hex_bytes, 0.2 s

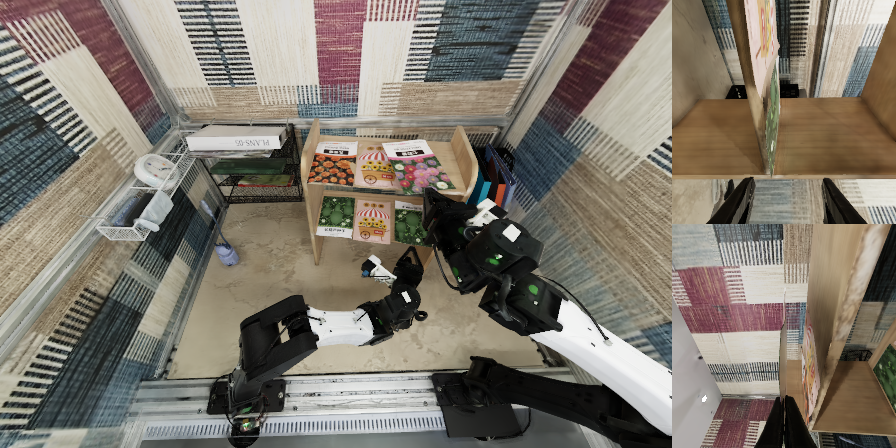R 189 334 346, -15 -5 99, -2 100 5, 2. L 198 567 339, 33 1 94, 3 -100 0, 47. Camera 799, -1 78 63, 100 1 0

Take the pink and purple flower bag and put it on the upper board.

84D82686480290F7EFFFF76D7718997F48BC80977C
